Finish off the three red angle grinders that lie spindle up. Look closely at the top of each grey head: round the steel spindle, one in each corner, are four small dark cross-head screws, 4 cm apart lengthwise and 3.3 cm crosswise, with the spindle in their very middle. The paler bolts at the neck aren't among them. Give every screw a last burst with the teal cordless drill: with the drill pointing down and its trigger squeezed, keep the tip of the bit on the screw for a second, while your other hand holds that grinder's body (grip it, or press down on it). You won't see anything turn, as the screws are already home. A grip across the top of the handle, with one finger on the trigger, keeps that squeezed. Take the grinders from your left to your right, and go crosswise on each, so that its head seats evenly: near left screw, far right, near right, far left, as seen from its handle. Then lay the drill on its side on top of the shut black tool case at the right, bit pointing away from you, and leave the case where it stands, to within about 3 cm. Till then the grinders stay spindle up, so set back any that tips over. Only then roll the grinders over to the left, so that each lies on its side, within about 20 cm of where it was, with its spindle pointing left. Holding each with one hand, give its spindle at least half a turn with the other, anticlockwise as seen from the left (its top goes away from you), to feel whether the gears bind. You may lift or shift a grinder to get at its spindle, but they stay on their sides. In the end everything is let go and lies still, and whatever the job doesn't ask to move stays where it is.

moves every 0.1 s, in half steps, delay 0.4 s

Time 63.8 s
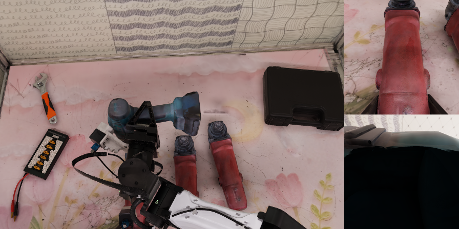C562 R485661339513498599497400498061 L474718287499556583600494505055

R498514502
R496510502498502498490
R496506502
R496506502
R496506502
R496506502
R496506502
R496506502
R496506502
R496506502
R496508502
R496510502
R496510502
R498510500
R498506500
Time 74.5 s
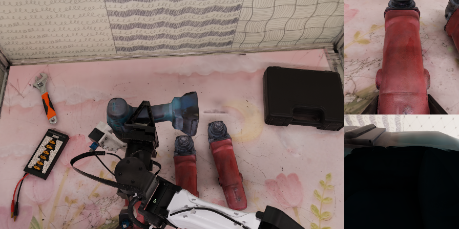C562 R484662339514499599496400499061 L474718287499556583600494505055

R508472496504498506490 L500500500500500500534
R512462493504498506490 L500500500500500500534
R514446493507498510490 L498500500500498500529
R514430491507498512490 L482502501504494506500
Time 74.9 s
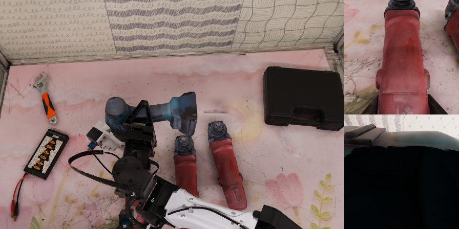C562 R483662340514499599498400499061 L474718287499556583600494505055

R517416489509498514490 L474504501503494510500
R519404489511498519490 L474502501503494510500
R521396487513498519490 L474502501503494510500
R523386485513498521490 L478500501502494508500
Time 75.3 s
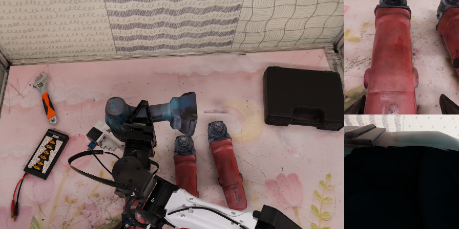C562 R483662340514499599498400499061 L478717286504557582599489503087

R529384485513498521490 L482472495502496504500
R533384486513500521490 L487442489504498500500
R543392490511502517490 L500416492509496490500
R550404495509502514490 L510410499511496487500
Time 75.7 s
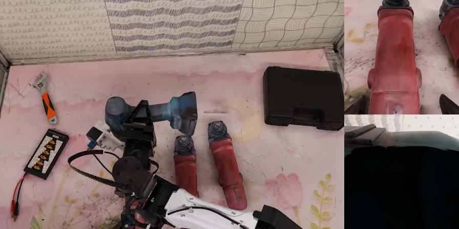C562 R483662340514498599499400498061 L476717286502556583600491504087

R566416501507506510490 L525438511511494487500
R578426504506508504490 L541460522513494487500
R593440513502512500490 L565480527513496485500
R599448517500514498490 L585488530513496481500
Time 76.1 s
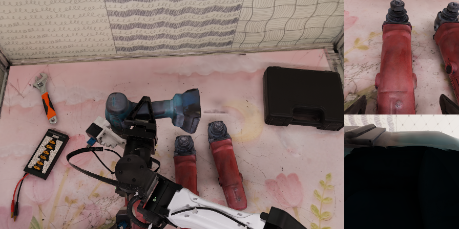C562 R485656339514497599502400496061 L477708286504553584599486504087

R601450517500514498490 L597488527513496477500
R599452513500514496490 L605484523513498475500
R574456502500510498490 L577482514511498479500
R570460502500510498490 L565484511509498482500
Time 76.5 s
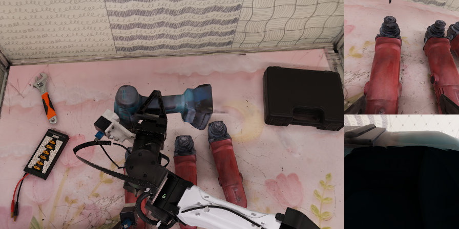C562 R492651341518496598503400496061 L482703288504549587598482506087

R568466502500510496490 L556486509507498486500
R560470499500508496490 L546492506505498490500
R560474501498508496490 L540494504504498492500
R560474503498508496490 L534494502502498494500
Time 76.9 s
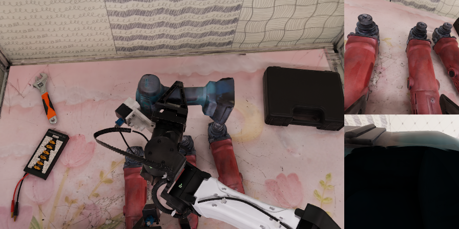C562 R503649345525497597501400497061 L495703291506545589597475506087

R550470499500506496490 L528496501
R542474496500504498490 L518498501
R536480496500504498490 L506500500
R530484494500502496490 L504502500
